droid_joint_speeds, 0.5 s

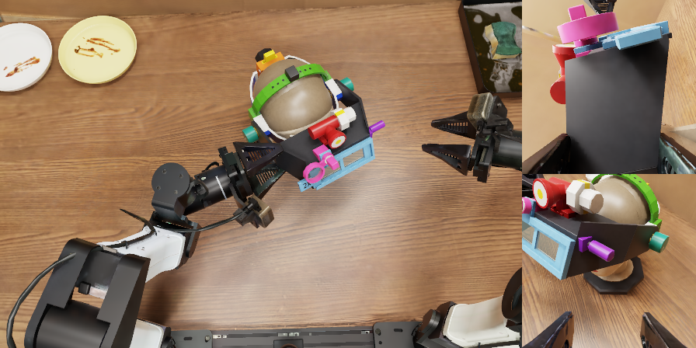R joints -28 95 75 -80 -69 -100, 317 -238 230, 39 84 -37, 91 -42 0, 42. L joints -17 93 24 70 52 72, 302 16 194, 36 -93 3, -27 -13 -96, 52. Camera 36 34 888, 33 1 -94, -3 -100 -3

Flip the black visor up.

[0.00, 0.00, 0.00, 0.00, 0.00, 0.00, 0.55, 0.06, -0.04, 0.10, -0.07, 0.03, -0.52, 0.56]
